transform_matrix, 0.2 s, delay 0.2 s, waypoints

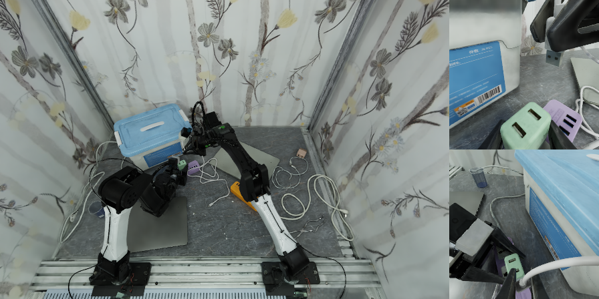R 468 108 142, -10 87 -49, 99 13 2, 15. L 447 136 54, 95 -25 -17, -26 -97 -2, 43. Camera -127 -68 887, 63 0 -78, 0 -100 0
right matrix: -0.078 0.992 -0.102 0.468 0.483 0.127 0.866 0.108 0.872 0.018 -0.489 0.142; gripper: 0.015
left matrix: 0.160 -0.261 0.952 0.447 -0.060 -0.965 -0.255 0.136 0.985 -0.017 -0.170 0.054; gripper: 0.043

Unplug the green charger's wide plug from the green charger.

right matrix: -0.175 0.976 -0.126 0.448 0.687 0.213 0.695 0.028 0.705 0.035 -0.708 0.132; gripper: 0.000
left matrix: 0.159 -0.262 0.952 0.447 -0.061 -0.965 -0.255 0.136 0.985 -0.018 -0.170 0.054; gripper: 0.000
